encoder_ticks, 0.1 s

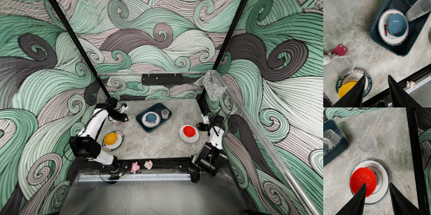R joints -36 75 53 -43 -31 -30, 287 -403 150, 60 20 -77, 8 -98 -20, 50. L joints -2 90 86 -72 15 15, 322 245 209, 23 -29 -93, -36 -91 20, 50. Camera -135 -70 894, 65 0 -76, -1 -100 -1
1633,2896,2649,1559,1693,1711,50,2029,3070,3030,1226,2223,2217,50

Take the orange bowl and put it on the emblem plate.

done
